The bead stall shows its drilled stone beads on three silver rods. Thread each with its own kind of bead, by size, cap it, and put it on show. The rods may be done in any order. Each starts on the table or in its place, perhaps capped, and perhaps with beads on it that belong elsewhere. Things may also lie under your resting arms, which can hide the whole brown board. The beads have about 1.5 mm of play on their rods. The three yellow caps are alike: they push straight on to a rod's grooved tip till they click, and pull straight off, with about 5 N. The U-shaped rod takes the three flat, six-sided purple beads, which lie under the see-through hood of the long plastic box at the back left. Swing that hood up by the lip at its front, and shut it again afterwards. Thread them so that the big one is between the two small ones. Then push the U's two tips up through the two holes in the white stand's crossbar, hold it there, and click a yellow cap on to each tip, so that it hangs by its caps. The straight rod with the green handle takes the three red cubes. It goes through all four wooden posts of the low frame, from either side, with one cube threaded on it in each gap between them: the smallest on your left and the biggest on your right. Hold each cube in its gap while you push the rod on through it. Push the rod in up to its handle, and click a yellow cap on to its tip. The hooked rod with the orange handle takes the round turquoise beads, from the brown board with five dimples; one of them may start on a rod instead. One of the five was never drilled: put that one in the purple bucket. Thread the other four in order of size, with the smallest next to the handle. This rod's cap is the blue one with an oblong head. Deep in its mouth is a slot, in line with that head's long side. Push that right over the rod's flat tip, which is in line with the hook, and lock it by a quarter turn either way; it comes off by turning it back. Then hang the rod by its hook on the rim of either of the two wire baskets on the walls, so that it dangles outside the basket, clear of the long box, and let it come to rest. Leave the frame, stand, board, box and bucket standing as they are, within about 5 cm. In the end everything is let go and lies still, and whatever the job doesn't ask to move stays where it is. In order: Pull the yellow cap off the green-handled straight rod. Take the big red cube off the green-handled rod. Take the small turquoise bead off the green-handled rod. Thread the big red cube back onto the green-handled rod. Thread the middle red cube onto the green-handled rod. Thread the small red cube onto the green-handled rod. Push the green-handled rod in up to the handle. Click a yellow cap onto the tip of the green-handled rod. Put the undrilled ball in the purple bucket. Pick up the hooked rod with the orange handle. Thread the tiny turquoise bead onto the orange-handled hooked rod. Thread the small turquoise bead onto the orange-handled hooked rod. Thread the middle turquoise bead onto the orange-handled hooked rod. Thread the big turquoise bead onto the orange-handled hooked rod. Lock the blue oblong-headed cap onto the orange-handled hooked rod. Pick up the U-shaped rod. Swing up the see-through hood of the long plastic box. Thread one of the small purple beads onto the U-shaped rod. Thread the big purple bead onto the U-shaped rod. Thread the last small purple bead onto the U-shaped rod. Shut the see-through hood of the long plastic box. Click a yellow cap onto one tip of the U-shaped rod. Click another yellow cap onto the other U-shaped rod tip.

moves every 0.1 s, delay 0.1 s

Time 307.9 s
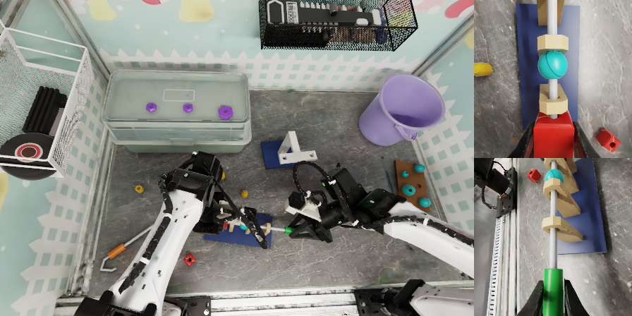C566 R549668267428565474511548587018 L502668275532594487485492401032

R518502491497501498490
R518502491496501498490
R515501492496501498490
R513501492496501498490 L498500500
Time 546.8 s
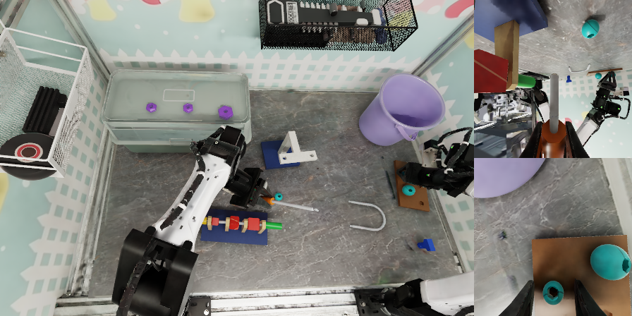C566 R662684318506589544597505477040 L534653284576558472540492591018

R499502497
R499501497
R499501498
R499501498
R499501498
R499501498
R499501498
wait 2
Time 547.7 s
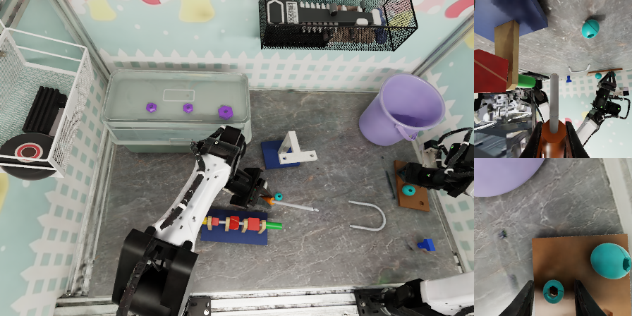C566 R662684318505590544597506477040 L534653284576558472540492591018

hold
hold
R500501500499500500460
R500501499499500500460
R500500501500500500481
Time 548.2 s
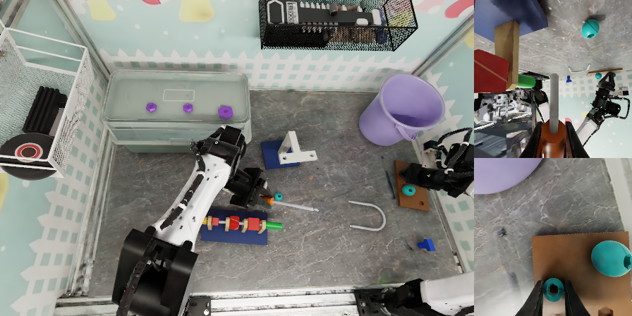C566 R662684317505590543597506477020 L534653284576558472540492591018

R501500501500500500481
R501500501500500500481
R500484501
R500469501
R498469501505494500490
R498472503512488501490
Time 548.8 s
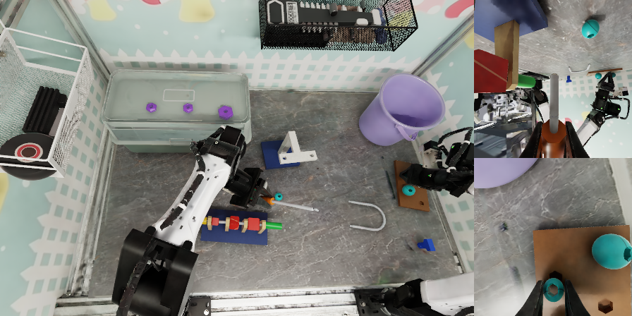C566 R661682315503592539597506477020 L534653284576558472540492591018

R494475506519482501490
R489478505522478502490
R480474506524476501490
R474466509527474501490
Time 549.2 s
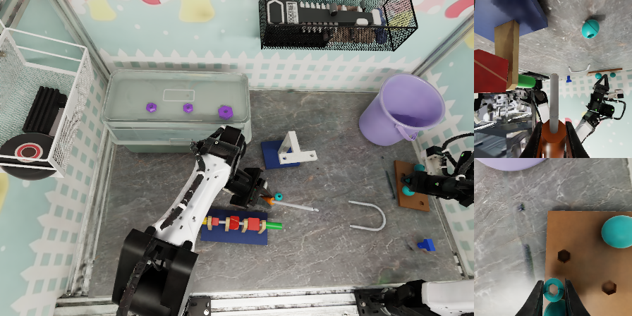C566 R658680310493589545599513489020 L534653284576558472540492591018

R467463505527474501490
R466460503527475501490
R475464506524480500490
R475463506523481500490
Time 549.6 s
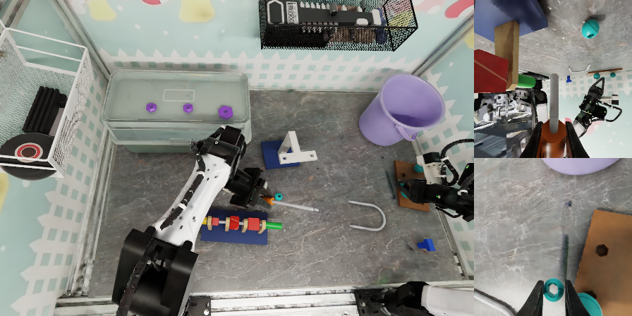C566 R647675306477580556597519513020 L534653284576558472540492591018

R472463504522482500490
R469464501521482500490
R466462499521482500490
R464462497521482501490
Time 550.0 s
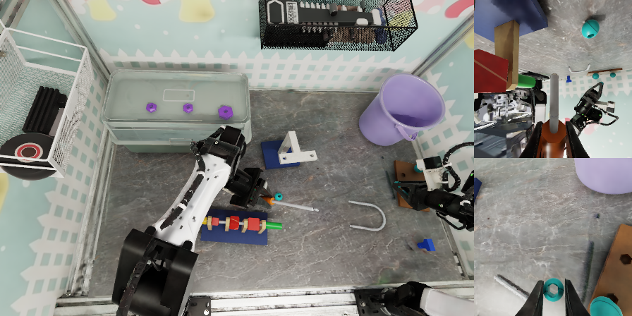C566 R639668303467571562594519528020 L534653284576558472540492591018

R460463494520481502490
R459463492519481502490
R459463491519482503490
R458464490518482503490
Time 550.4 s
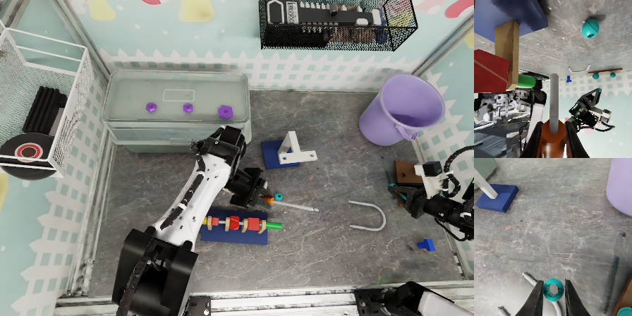C566 R628660299455562565588517544020 L534653284576558472540492591018

R468470494515486502490
R468470494515486502490
R467469492516486503490
R461467489517484503490
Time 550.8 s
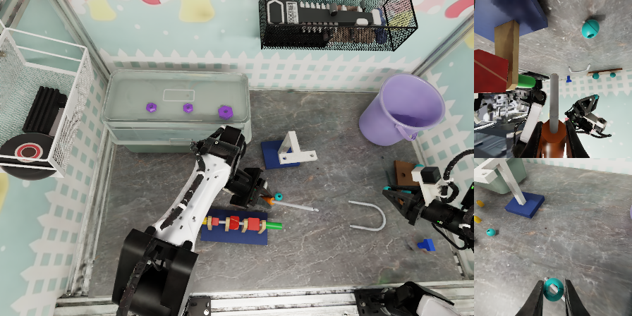C566 R618654295446554564581515556020 L534653284576558472540492591018

R469469492515487503490
R469468492515487503490
R467469491514487504490
R461467487515485504490
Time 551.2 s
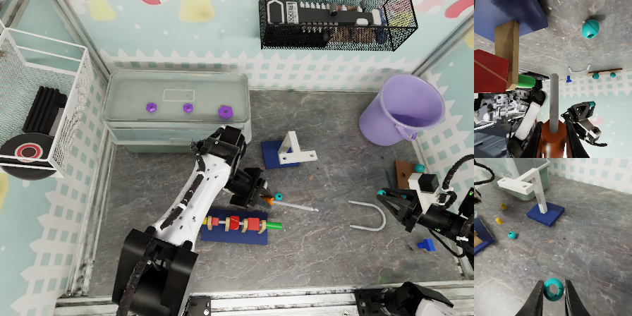C566 R608648290437547562573510567020 L534653284576558472540492591018

R469469491514488504490
R471468492514488504490
R469467493515487504490
R463463490517485505490
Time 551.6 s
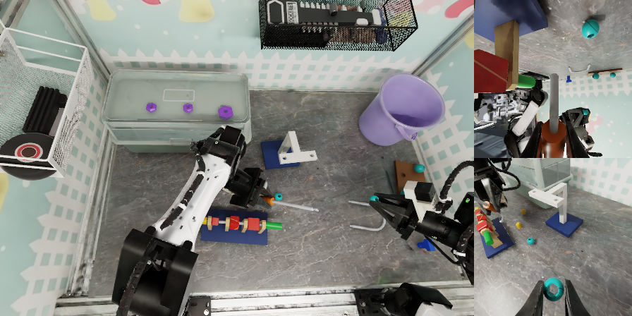C566 R598643285428541557564507576020 L534653284576558472540492591018

R472467493515489504490
R468463491517487505490
R461458488519484506490
R452454485522480507490
